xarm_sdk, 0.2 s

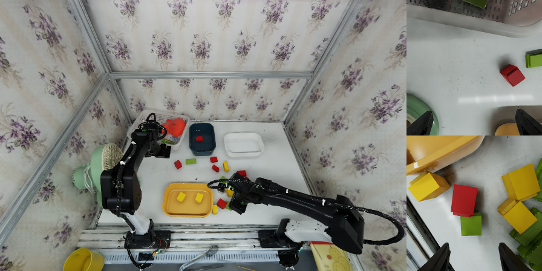R 143 -93 73, 13 24 -96, 89 -46 1, 54. L 369 287 141, 26 -1 -97, -5 -100 0, 89. Camera -123 64 889, 64 -1 -77, -1 -100 1
right.set_servo_cartesian([143.5, -93.2, 72.7, 179.5, -15.9, 63.0])
right.set_gripper_position(510)
left.set_servo_cartesian([368.9, 286.7, 140.9, -179.9, -14.9, -2.8])
left.set_gripper_position(850)

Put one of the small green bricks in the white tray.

right.set_servo_cartesian([136.2, -97.0, 72.1, 180.1, -14.5, 64.3])
right.set_gripper_position(513)
left.set_servo_cartesian([368.7, 286.7, 140.9, -179.8, -14.8, -2.9])
